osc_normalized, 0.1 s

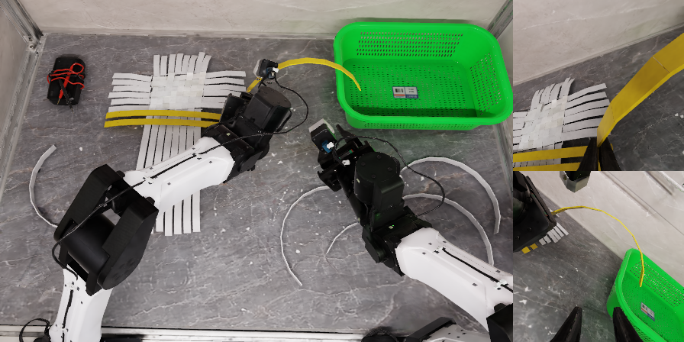R 382 -153 161, 92 24 -30, 37 -78 50, 28. L 499 12 115, 86 7 -50, -11 -94 -33, 1. Camera 4 -2 859, 40 -1 -92, 0 -100 1

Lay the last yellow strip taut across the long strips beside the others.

[0.044, 0.004, -0.019, 0.005, 0.000, -0.007, 0.36, -0.099, 0.089, -0.016, -0.023, 0.068, 0.013, 1.00]
